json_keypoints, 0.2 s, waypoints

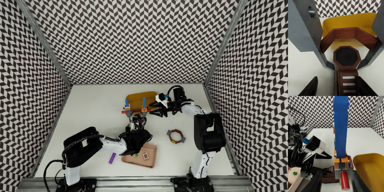R 362 -96 189, -1 99 -17, 100 1 -1, 46. L 322 9 68, 92 8 -39, 5 -100 -8, 63. Camera -114 -56 892, 63 0 -77, -1 -100 -1
{"right": {"points": [363.3, -214.5, 209.3, 329.2, -96.6, 189.0, 394.8, -96.0, 188.4]}, "left": {"points": [211.8, -0.5, 114.8, 324.0, -32.3, 64.6, 319.5, 50.3, 71.0]}}

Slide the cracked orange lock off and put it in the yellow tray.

{"right": {"points": [362.8, -214.0, 207.4, 328.2, -96.4, 186.9, 392.9, -95.3, 186.3]}, "left": {"points": [237.5, -10.3, 110.9, 348.2, -50.3, 63.5, 347.3, 32.5, 63.9]}}
